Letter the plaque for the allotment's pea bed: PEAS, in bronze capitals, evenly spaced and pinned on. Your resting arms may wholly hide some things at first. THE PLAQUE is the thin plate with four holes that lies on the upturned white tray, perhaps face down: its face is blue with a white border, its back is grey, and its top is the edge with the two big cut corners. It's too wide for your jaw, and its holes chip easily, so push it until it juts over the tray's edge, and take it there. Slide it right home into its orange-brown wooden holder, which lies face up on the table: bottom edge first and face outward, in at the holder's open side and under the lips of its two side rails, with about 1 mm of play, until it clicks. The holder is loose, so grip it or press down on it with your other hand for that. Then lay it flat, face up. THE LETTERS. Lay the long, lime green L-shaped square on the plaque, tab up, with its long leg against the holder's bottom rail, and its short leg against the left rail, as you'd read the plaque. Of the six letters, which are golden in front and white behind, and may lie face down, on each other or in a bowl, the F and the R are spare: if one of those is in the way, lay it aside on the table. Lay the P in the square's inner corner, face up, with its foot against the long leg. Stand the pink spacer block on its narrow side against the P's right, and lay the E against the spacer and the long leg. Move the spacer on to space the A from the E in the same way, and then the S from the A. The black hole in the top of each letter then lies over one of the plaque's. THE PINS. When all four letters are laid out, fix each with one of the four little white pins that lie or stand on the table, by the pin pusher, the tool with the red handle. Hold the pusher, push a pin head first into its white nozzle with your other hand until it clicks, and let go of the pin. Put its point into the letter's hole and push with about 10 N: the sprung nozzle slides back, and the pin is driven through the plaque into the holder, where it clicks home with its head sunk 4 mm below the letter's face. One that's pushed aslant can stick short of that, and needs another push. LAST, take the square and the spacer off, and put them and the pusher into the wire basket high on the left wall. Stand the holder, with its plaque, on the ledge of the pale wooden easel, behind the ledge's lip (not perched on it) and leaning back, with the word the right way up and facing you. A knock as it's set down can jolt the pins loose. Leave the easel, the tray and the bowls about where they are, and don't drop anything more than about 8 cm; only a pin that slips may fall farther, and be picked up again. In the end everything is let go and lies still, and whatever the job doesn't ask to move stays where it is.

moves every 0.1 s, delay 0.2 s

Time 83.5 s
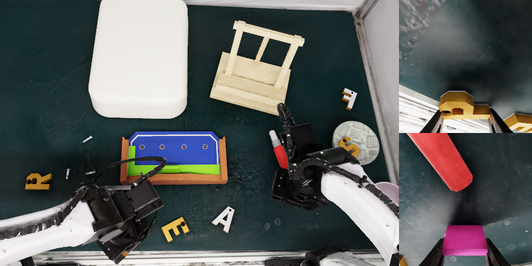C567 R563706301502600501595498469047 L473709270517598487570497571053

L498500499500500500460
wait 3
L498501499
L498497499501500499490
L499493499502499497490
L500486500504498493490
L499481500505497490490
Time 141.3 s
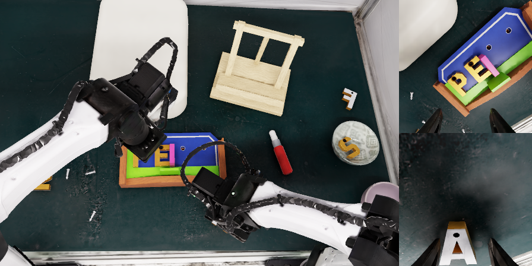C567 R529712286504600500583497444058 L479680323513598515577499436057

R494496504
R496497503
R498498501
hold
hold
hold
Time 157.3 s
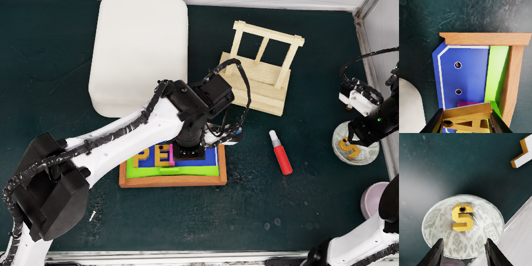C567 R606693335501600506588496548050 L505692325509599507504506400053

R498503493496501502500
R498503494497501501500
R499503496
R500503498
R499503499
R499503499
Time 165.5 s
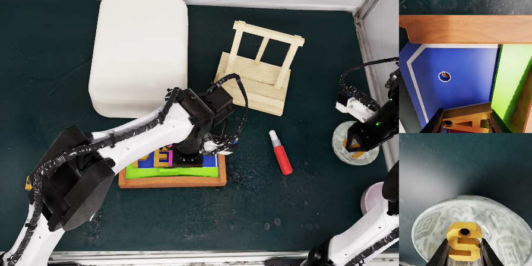C567 R606700332492599494588510546037 L504705324500600500503500400053

R501477505505499498490
R501477505506499498490
R502478506506499498490
R501481505505500498490
R500488504503500499490
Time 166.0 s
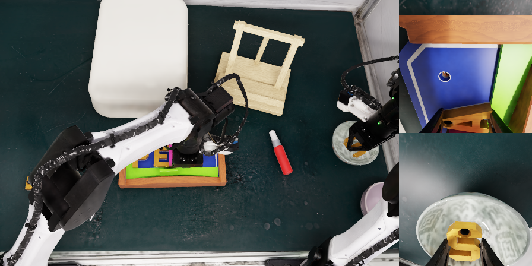C567 R607698332492600495588509547037 L504705324500600500503500400053

R499496501
R499501499
R499502500
R499502500
R499502501
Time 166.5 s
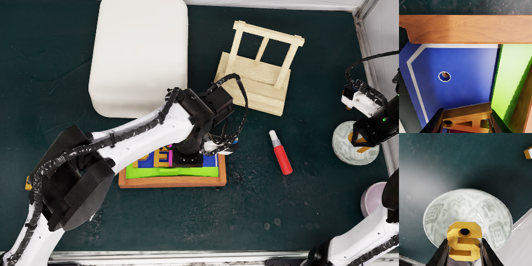C567 R607694333494600499588506547037 L504705324500600500503500400053

R499502501
hold
R499502501
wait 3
R488493502500504500490 L501500501499500500514
R476485505500509500490 L501500500499500500511
R471481505500511499490 L501500500500500500509
R466479506501514499490 L501500506
R464480506502517499490 L501500506
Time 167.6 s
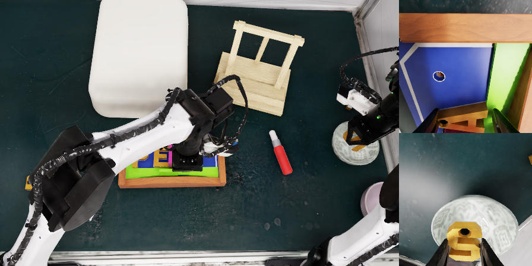C567 R604694334494600498589506546037 L503705323500600498503498400063

R466484506502517499490 L501500506
R464491507502519499490 L501500506
R463496508502521499490 L501500506
R470498506501519499490 L501500505
R473504507502521500490 L501493505503500498500
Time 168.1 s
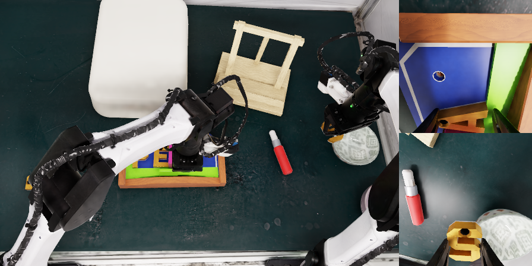C567 R587689338495600500595505532037 L503705323500600498503498400063

R477509509502524499490 L501487505504500497500
R484518510503526499490 L501476505505500495500
R490524511503527499490 L501466505507500493500
R501533510503526500490 L495453504507500493500
R508538509502523500490 L490444504506501494500
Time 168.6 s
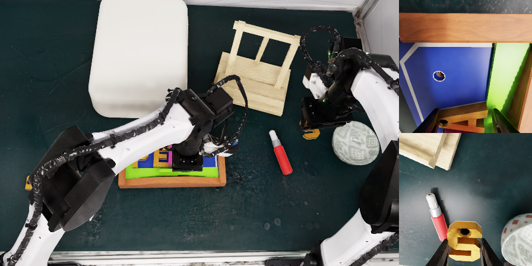C567 R575692340495600501599504509037 L503705323500600498503498400063

R510541509502520500490 L486443504505501496500
R509533508502514500490 L480470505503502497500
R509523508503510499490 L476497505503502498500
R508514508503506499490 L477512503503502499500
R507513506502504499490 L489508505504502497500
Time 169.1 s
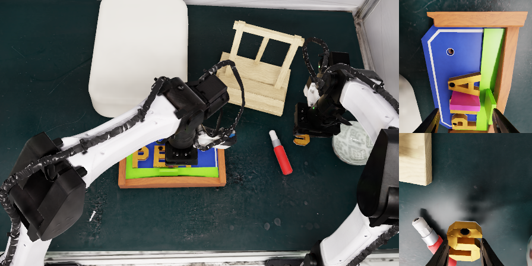C567 R576703341495600502599505488037 L499692322503600501503501400063

R507516503501503499490 L503495511506502494500
R506519500 L506491511507502494500
R506520499 L506491511506501495500
R506516500 L505491512506501495500
R506511501 L505491512506501495500
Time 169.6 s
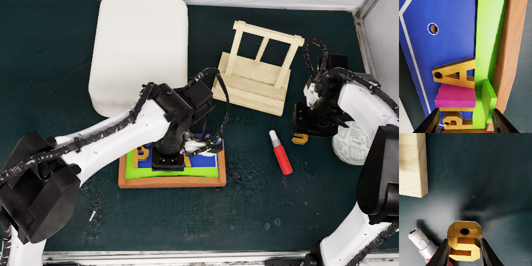C567 R576706343495600505599505486037 L493697320500600497501497400063

R506508501 L505491511506500495500
R506508500 L503492508505500496500
R506508499499502499516 L500494502
R506508499499502499517 L499497499
R506507498499502499515 L499501498
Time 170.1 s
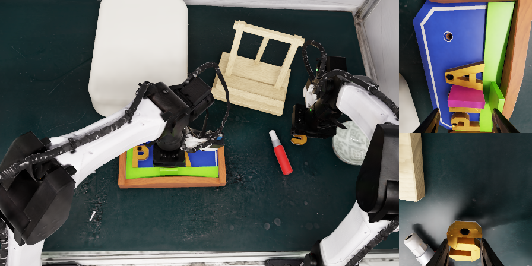C567 R576708343496600506599505485037 L495695323504600503501503400063

R505505498 L498502498
R503502499 L498502498
L499502498
L499502498
L499502498
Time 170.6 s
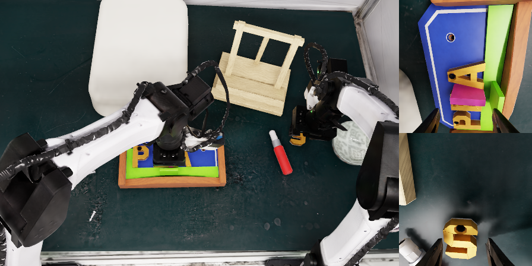C567 R577710343496600505599505484052 L495694323505600504501504400063

L499502498
R501495500 L499502498
R500489500 L499502498
R500484500
R500479500
R500472502501492499500
R500466502502484498500
R500466502503478498524
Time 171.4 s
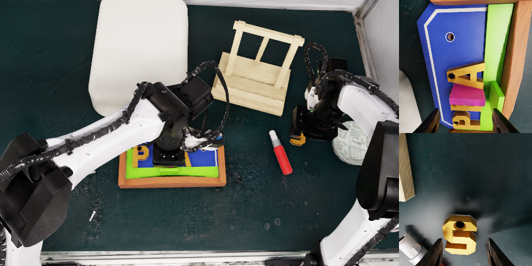C567 R577709342496600503599505484052 L495694323505600504501504400063

R499467501504474498524
R498471500504472498513
R498474500504470498500
R498476501504470498500
R498476502504470498500
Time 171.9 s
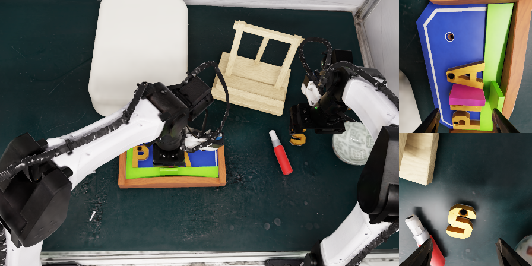C567 R577702342497600503600503506076 L495694323505600504501504400063

R498478502505470498500
R498479502505470498500
R497480502505469498500
R497481502504469498500
R497483502505469498500
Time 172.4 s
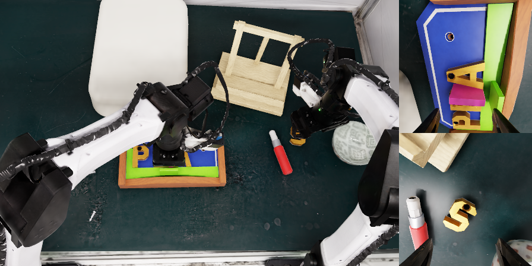C567 R578700341498600503594501534076 L495694323505600504501504400063

R496484503505469498500
R496485503505469499500
R495488503505469499500
R495490502505469498500
R495492502505469498500
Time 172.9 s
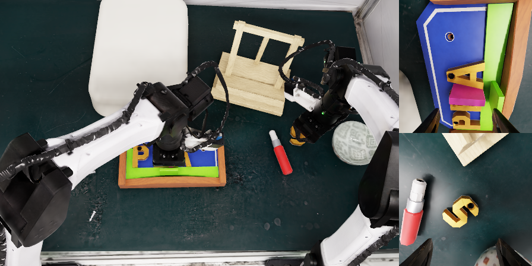C567 R578699341498600503576499565076 L495694323505600504501504400063

R495495501505469498500
R496497502505469499500
R496499502505469499500
R496500503505470499500
R496498503505477499500
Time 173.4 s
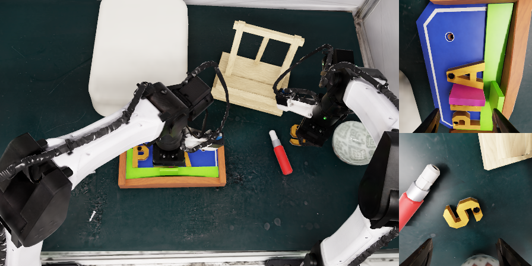C567 R578701340499600504551497586076 L495694323505600504501504400063

R496498503504481499500
R496498503504484499500
R495500502503486499500
R495502501503486500500
R495503501503486500500
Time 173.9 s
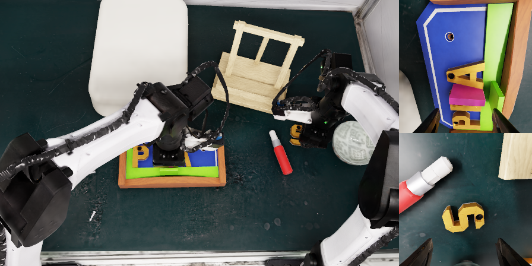C567 R579704340499600506530495595076 L495694323505600504501504400063

R495502501502488500500
R495499501502491500500
R495497502502493500500
R495497500501495500500
R495497499500496501500
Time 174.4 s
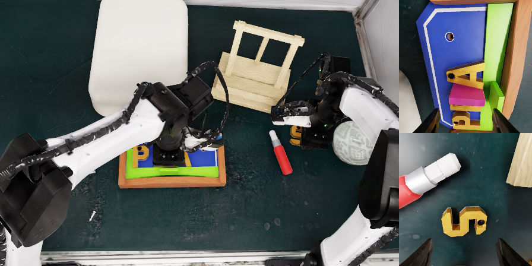C567 R579706340499600508520493598076 L495694323505600504501504400063

R494497498500496501500
R495497499500497501500
R495497499
R497497499
R498497498
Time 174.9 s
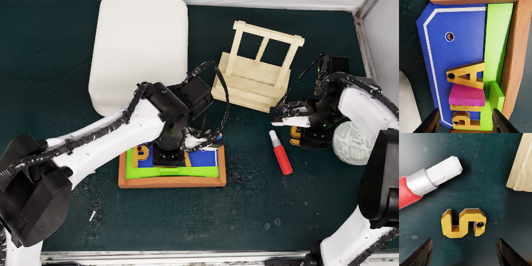C567 R578706340499600508517492598076 L495694323505600504501504400063

R499497498
R499497499
R499497499
R500498499
hold
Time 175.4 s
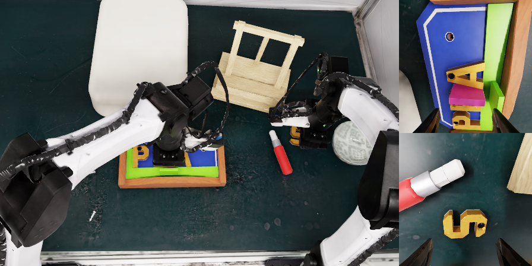C567 R578706340498600508516493598076 L495694323505600504501504400063

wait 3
R497503502 L501505500499501501500
R495505503499501500500 L501509499498502502500
R495505503 L501509500498502502500
R496509503498501500500 L501508501498502502500
R498512503497502500500 L502506501
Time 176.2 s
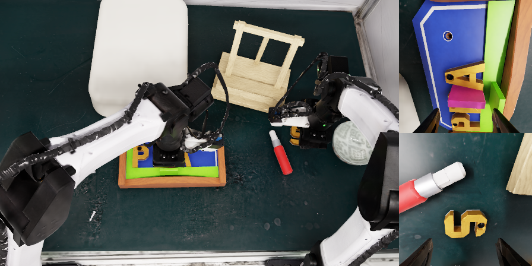C567 R577705340498600508516492598076 L494696323503600502500502400063

R499514503496502500500 L503505502499501501500
R499515503496501500500 L503503502
R499514505496501500500 L503504503
R499513506497501500500 L503504503500501500500
R499511506 L503502503
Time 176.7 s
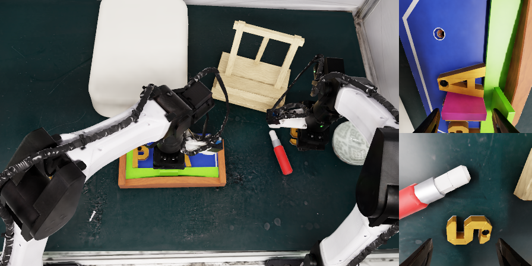C567 R576708339498600505516496599076 L494700322501600499500499400063

R499508505 L504501503
R499506506 L504499503
R499506506 L504498504
R499506506 L504498504
R499506506 L504498504
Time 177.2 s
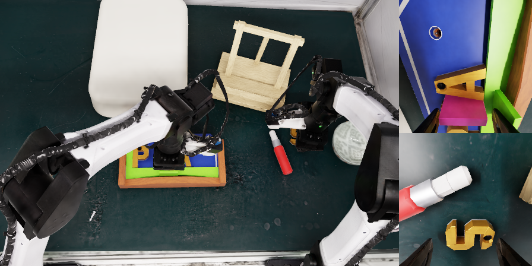C567 R576709339497600503516497599076 L494701322500600499500499400063

R499505505 L504498504
R499502505 L503498503
R500500504 L503498502
R500500503 L501499501
hold
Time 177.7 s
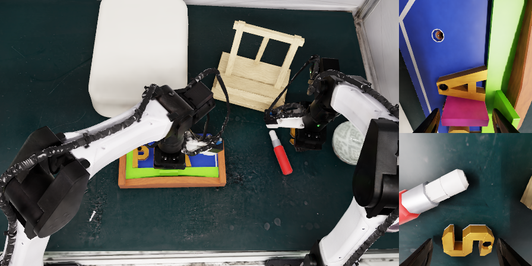C567 R576711340497600502517499599076 L494701323500600499499499400063

hold
hold
hold
R500500499499500500460 L500500499499500501460
R500500499499500500460 L500500500499500501460
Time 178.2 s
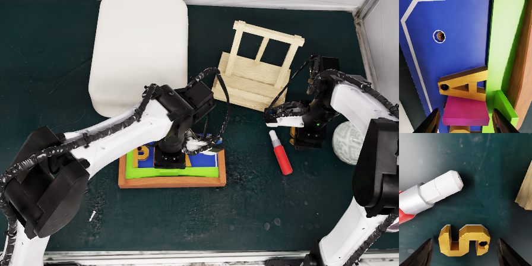C567 R576711341497600503517498599076 L494701323500600499499499400063

R500500499499500500460 L500500500500500500460
R501500499499500500460 L499500499500500500460
R501500499499500500460 L499500499500500500460
R500500499499500500460
hold
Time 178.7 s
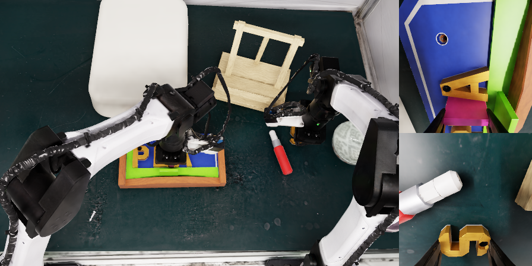C567 R576711341497600503517498599053 L495701323501600499499499400047

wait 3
L499496498
L498493498501500499490
L498485499502500497490
L498477499504500496490
L501469500506500494490
L502463501507500493490
L516467503505499494490
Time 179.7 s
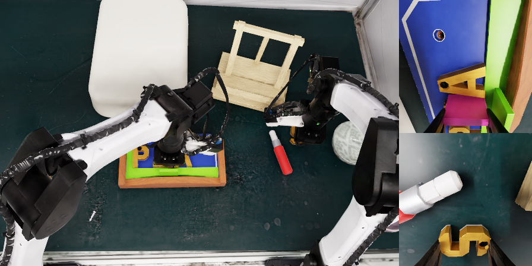C567 R576711341497600502517498599053 L494699323501600500499500400047

L527474504502498497490
L534481505
L531497502499497500490
L519510498497496502490
L511514496496496503490
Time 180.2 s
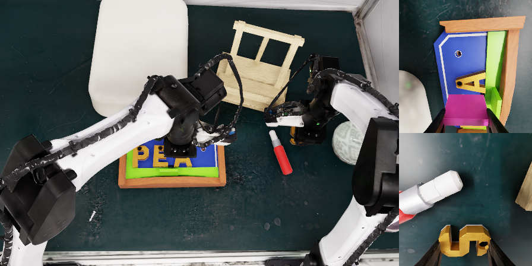C567 R576711341497600502517498599053 L503688325509599507498507400047

L511510499498496502490
L512505501499497500490
L513503501
L512503502
L512504502
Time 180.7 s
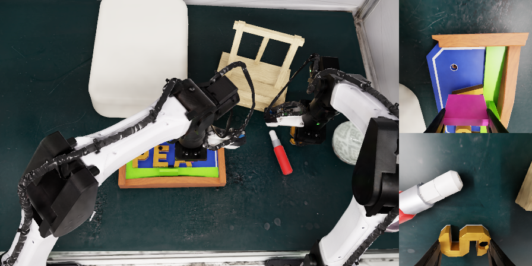C567 R576711341497600502517498599053 L506693324505600503500503400047

L512505502500497500490
L510504501
L508502501
L506500501
L505499502
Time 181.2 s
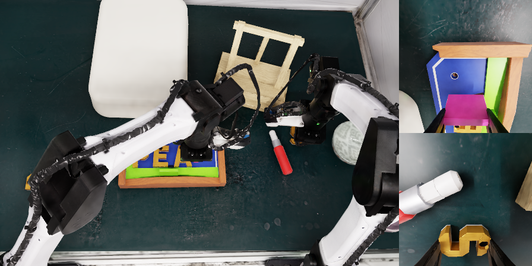C567 R576711341497600502517498599053 L509695324505600503501503400047

L505499502
L505499501
L504500501
hold
hold
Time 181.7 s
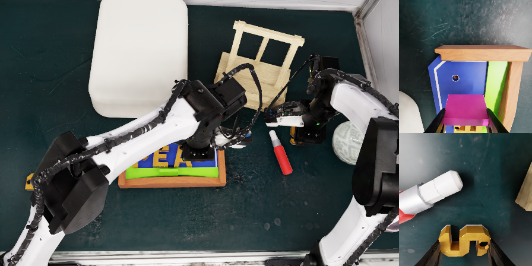C567 R576711341497600502517498599053 L510695325506600503502503400047

hold
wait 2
L498505500499500501490
L497509500498500502490
L496511499498499502490
L496511499498499502490
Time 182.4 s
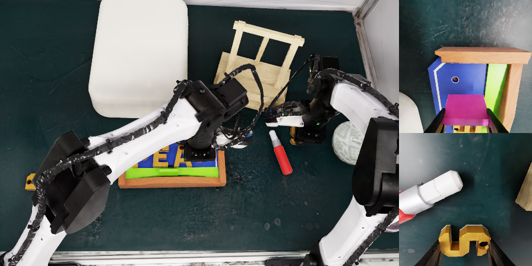C567 R576711341497600502517498599053 L511696325505600503503503400047

L495510500498500502490
L495511499498500503490
L495511499498500502490
L496508499
L495504498499500501490
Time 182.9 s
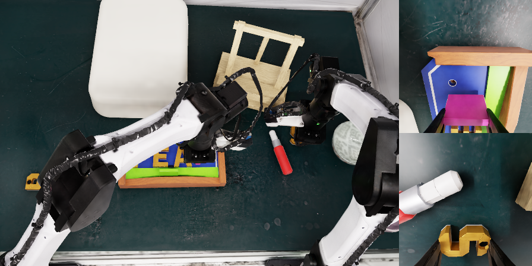C567 R576711341497600502517498599053 L510699324503600501503501400047

L493504496498500502490
L493504496
L493503497
L494503497
L494503497
L494503497
L494503497
L495502497
L497501498
hold
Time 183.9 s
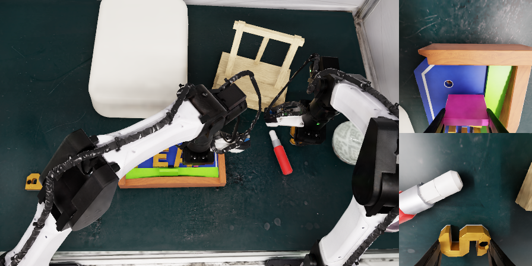C567 R576711341497600502517498599053 L509701323501600500503500400047

L500498500
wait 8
L498498501
L497498502
L498498502
L499498502
L499498502
L500498501
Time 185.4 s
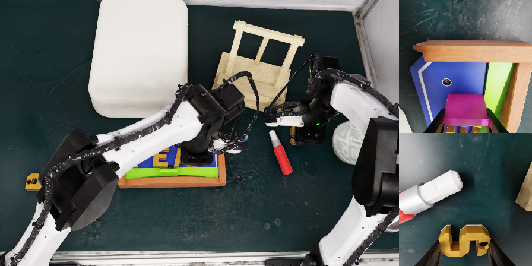C567 R576711341497600502517498599053 L508701323501600499503499400047

L499498502
L499498501
L500498501
L500498501
L500498501
L501498501
L501498500
L501498500
L501498500
R500496500502500500490 L501498500501499499514
R500493500 L501498501501499499511
R501485500505500500490 L501499501501500500509
R501478499507500499490 L501500501
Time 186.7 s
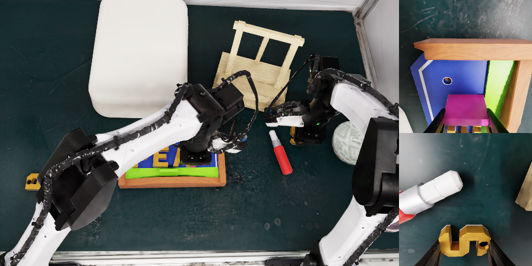C567 R576711341497600502517498599053 L508701323501600499503499400052

R501479500507500499490 L500502501
R501481505508500499490 L500502501
R501488507506500500490 L500496501501500499500
R501491506505500500490 L500491501502500498500
R501491506505500500490 L500482500503500496500
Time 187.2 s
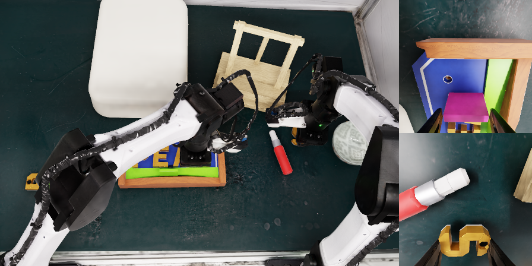C567 R576707339498600504517497598053 L508700323501600499503499400057

R501492506505500500490 L500474500504500495500
R493480500505498500490 L488471499503498493469
R485470495505495501490 L475473496501496492469
R482469491504494502490 L471480496499495492483
R473475487502495502490 L470488498499495491500
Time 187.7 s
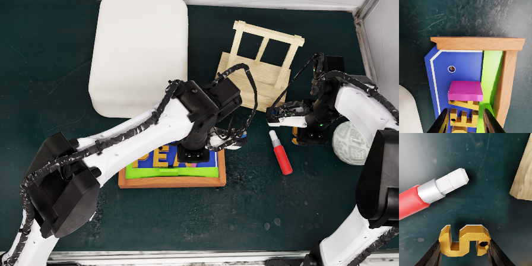C567 R575704339498600507516494598053 L505692322505600502504502400035

R467484484499496503490 L471496498499496490500
R464489483498496503490 L471503495499497491500
R462492484498497503490 L471503497500497490500
R461492486499499503490 L472503499502497488500
R462493488 L473503499502498488500
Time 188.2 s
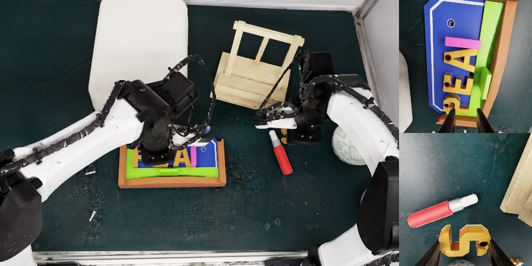C567 R564695335496599510507490599053 L488688319511599502514500401026

R461494489500500503490 L473505499503498489500
R461495489 L473506500503499489500
R462495491500501503490 L474508499503499490500
R461495492 L473509500504499490500
R460495494501501502490 L472510500505500489500
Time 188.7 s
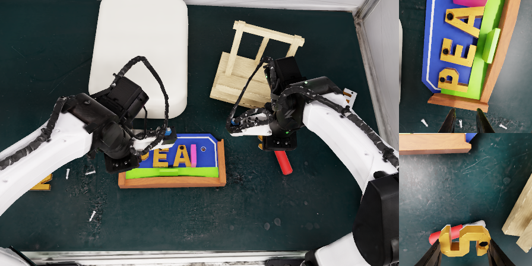C567 R548693329494599510502491600053 L471690316520598505521500402026

R460494497501501503490 L473510500505500490500
R458495500502501503490 L473512501506500490500
R460498502501502502490 L476513501506501490500
R462502501 L477514501506501490500
R472503502 L487509503505502492500
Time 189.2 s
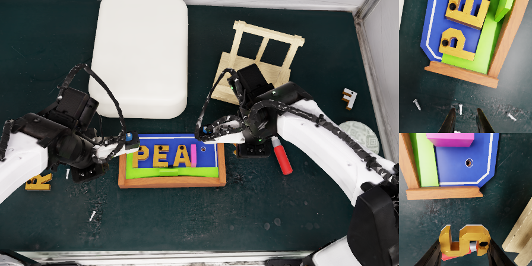C567 R533691325491599510499490599053 L455695313527596510529502404026

R477505503500502501490 L494509504506503493500
R481505504 L498510505506503493500
R480507505 L496512503505502493500
R480506506502501501490 L497510504505501494500
R481505508503500502490 L499507505505502494500
